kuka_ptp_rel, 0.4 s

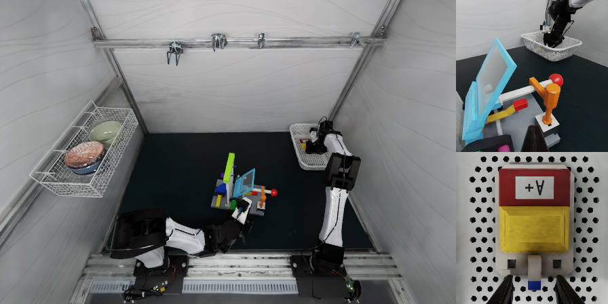R joints -14 149 131 -50 -6 -13, 577 -439 25, 40 0 -91, 0 -100 0, 38. L joints -80 89 26 50 -42 -9, 182 -41 147, 80 -57 -18, -58 -81 0, 0. Camera -134 37 862, 65 1 -76, 0 -100 -1

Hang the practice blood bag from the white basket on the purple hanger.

R: PTP_REL {A1 0.02, A2 -0.11, A3 0.44, A4 -0.50, A5 0.12, A6 0.05}
R: GRIP(0.0)
